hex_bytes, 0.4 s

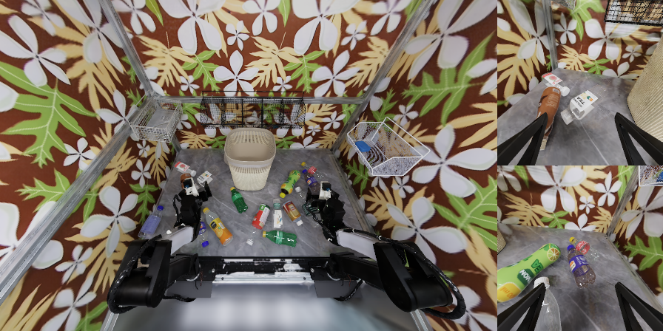R 368 682 386, 14 25 96, 98 -14 -10, 96. L -264 660 398, -19 19 96, 97 -9 21, 96. Camera 797, 0 78 63, 100 0 0

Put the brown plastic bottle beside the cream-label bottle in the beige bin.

8016486829C450D72D00087C6159698374887B0000
